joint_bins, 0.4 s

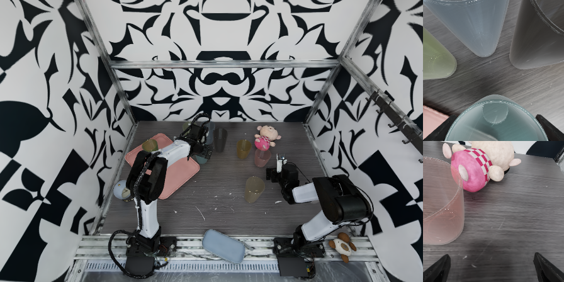R joints 8 92 19 42 10 -5, 364 -288 49, 85 -7 -52, 2 -99 16, 90. L joints -24 110 78 -23 0 0, 447 111 91, 51 -21 -83, -39 -92 0, 90. Camera -146 61 896, 63 0 -78, 0 -100 0

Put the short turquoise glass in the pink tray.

128 119 130 118 128 128 255 128 128 128 128 127 127 255
